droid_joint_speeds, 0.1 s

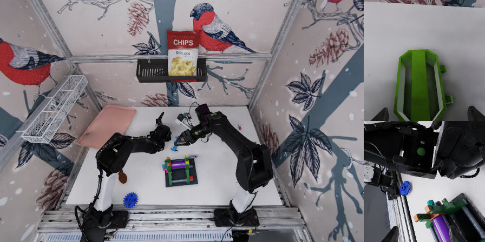R joints 21 99 85 -57 -54 -18, 293 -41 222, -13 83 -55, 70 -32 -64, 47. L joints -34 126 71 15 -32 -24, 488 80 38, 83 7 -55, 9 -100 0, 80. Camera -127 -58 881, 64 0 -77, -1 -100 -1

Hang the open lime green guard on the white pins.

[0.00, 0.00, 0.00, 0.00, 0.00, 0.00, 0.51, 0.00, 0.00, 0.01, 0.00, -0.02, -0.01, 0.17]
